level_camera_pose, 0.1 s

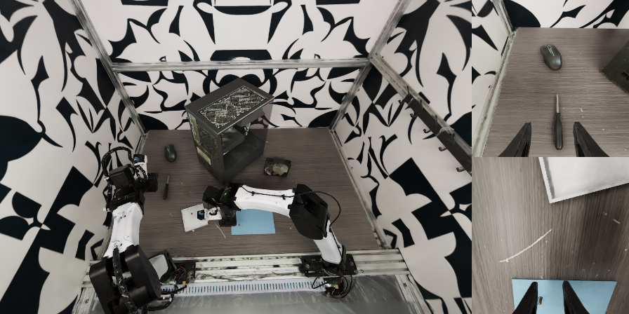R -32 840 292, -10 99 2, -10 -3 99, 26. L -345 713 431, -3 59 81, 100 0 4, 45. Camera 887, 1 80 60, 100 -1 0
R492710323490599502490497599026 L414678358497559581600500504045

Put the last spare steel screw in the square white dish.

R499707322494600501483498599033
